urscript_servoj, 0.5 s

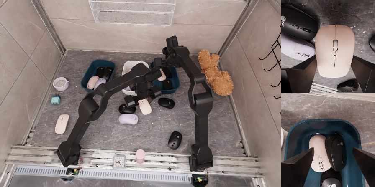R joints 15 132 120 -49 3 6, 549 -173 100, 49 7 -87, 14 -99 0, 68. L joints -47 131 121 -83 9 -74, 274 -35 83, -15 -8 -99, 45 -89 0, 51. Camera -111 -24 821, 52 1 -85, 4 -100 2
servoj([0.2555, 2.3011, 2.0942, -0.8524, 0.0577, 0.0962]) # right
rq_move(53) # right
servoj([-0.8257, 2.2934, 2.1181, -1.4410, 0.1624, -1.2922]) # left
rq_move(103) # left

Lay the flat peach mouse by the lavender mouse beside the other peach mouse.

rq_move(50) # right
servoj([-0.5460, 2.0112, 1.7344, -1.3794, 0.1037, -0.8709]) # left
rq_move(136) # left
